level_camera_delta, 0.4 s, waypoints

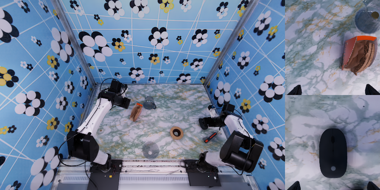R 491 806 379, -2 94 34, 100 0 6, 80. L -136 677 475, 18 87 47, 94 0 -35, 80. Camera 895, 0 78 62, 100 0 0

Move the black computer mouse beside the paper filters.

R498548524498501500499 L500500500500500500501
